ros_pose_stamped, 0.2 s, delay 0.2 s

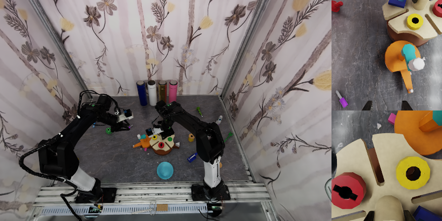R 285 -50 125, -10 24 -97, 92 39 0, 29. L 320 155 181, 11 -63 -77, -98 -18 1, 29. Camera -141 -59 877, 64 -1 -77, -2 -100 0
right_pose: {position: {x: 0.2853, y: -0.0500, z: 0.1251}, orientation: {x: -0.548, y: -0.827, z: -0.072, w: 0.108}}
right_gripper: {position: 0.0289}
left_pose: {position: {x: 0.3197, y: 0.1553, z: 0.1807}, orientation: {x: 0.724, y: -0.600, z: 0.260, w: 0.219}}
left_gripper: {position: 0.0295}

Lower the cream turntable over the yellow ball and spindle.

right_pose: {position: {x: 0.2853, y: -0.0495, z: 0.1209}, orientation: {x: -0.550, y: -0.825, z: -0.070, w: 0.108}}
right_gripper: {position: 0.0000}
left_pose: {position: {x: 0.3197, y: 0.1553, z: 0.1807}, orientation: {x: 0.724, y: -0.600, z: 0.261, w: 0.219}}
